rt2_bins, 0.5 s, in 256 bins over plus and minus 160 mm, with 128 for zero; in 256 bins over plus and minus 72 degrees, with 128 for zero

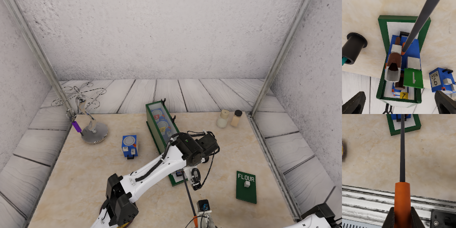R 62 -108 166, 56 12 -82, 12 -99 -6, 20. L 318 -72 172, 46 6 -89, -34 94 -11, 94. Camera -75 5 863, 69 -4 -72, -4 -100 2

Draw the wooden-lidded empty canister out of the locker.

0 128 128 128 128 129 127 255 128 128 128 128 128 128 1
